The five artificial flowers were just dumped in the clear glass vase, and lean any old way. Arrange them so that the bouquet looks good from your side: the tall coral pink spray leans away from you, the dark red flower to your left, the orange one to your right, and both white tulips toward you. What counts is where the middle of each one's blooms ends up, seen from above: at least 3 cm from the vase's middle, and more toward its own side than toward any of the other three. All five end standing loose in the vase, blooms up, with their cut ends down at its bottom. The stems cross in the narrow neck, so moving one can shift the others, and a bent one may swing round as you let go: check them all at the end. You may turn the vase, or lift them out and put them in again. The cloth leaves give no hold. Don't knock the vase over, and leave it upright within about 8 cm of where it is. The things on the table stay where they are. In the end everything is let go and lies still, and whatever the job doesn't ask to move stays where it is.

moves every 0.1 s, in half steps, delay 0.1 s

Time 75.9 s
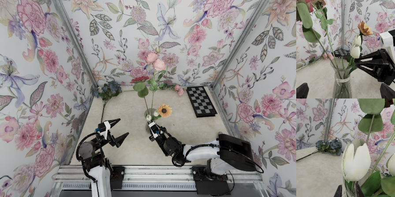C551 R499655334447491584583475549016 L465646323582490556557499418094

R541488453498502493500
R540500445495494490500
R533504449495492490500
R545506454491484492500
R558516461484478491500
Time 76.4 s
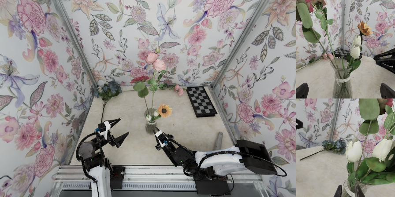C551 R505653324443494582580474554016 L465646323582490556557499418094

R551520468484478491500
R551516468481472494500
R553528469478464491500
R544534476481470488500
R550520481481468494500
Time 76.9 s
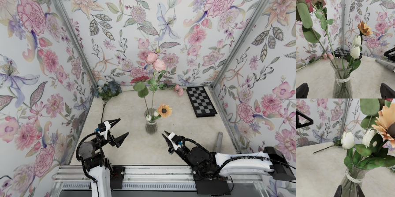C551 R520651318430499571570482569016 L465646323582490556557499418094

R549522482479464494500
R563512493479466497500
R568494494482468505500
R552500496483470501500
R541500494484472499500
